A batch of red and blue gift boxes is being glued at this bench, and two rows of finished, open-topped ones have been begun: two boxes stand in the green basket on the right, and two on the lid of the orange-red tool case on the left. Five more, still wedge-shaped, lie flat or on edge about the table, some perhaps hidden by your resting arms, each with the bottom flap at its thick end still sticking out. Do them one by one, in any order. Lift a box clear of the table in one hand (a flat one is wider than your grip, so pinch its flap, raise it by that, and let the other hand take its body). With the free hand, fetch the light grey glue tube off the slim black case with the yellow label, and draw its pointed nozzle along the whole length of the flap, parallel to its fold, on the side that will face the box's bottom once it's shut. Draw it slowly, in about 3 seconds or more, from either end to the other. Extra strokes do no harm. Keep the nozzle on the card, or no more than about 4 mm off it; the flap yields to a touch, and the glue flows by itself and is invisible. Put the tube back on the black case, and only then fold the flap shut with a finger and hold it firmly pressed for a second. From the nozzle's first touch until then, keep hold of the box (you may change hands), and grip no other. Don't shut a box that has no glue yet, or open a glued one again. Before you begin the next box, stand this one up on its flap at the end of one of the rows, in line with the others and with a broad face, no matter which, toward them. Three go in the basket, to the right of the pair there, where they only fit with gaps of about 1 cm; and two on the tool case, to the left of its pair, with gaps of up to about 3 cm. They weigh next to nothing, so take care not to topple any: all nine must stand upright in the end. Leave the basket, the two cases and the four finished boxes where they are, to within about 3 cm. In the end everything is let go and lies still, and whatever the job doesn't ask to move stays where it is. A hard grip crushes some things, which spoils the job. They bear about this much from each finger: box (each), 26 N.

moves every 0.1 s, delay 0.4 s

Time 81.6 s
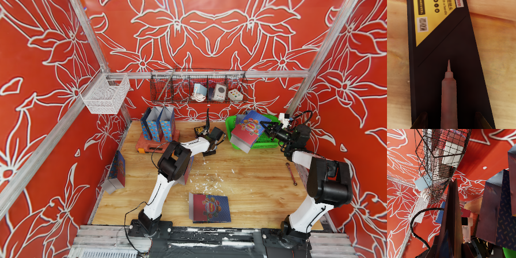C548 R587655405428497569522594527024 L518712414494577563599499511040

L502499500500500500492
L501499500500500499492
L500499500500500499492
L501499500500500500492
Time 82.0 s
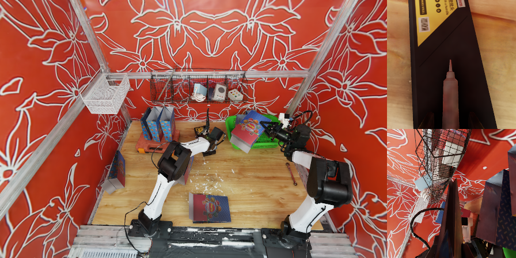C548 R587655405428497569522594527024 L518712414493577563599499511030

L501499500500500500492
L501499500500500500493
L500499501500500500495
L500499500500500500495
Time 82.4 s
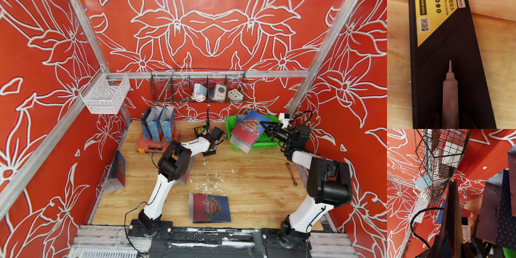C548 R587655405428497569522594527024 L518712415493577563599499512017

L500493500500500500506
L500488500
L501476499501501499500
L501465497
